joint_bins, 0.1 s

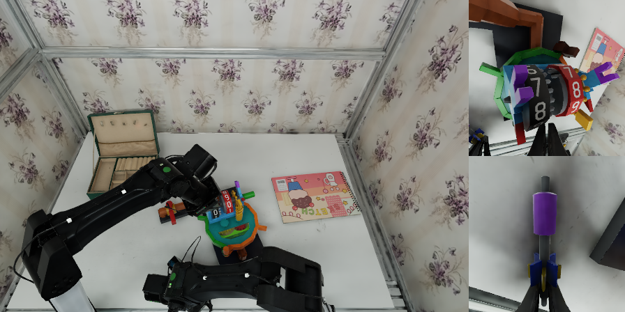R joints 79 112 74 -59 17 35, 102 3 23, 28 -16 -95, 67 -67 32, 8. L joints -45 102 93 -54 9 -73, 291 -20 177, 21 -43 -88, 39 -79 47, 2. Camera -113 -62 867, 65 -1 -76, 0 -100 2

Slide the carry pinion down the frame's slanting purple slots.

128 128 128 128 128 128 0 128 129 129 128 128 129 5
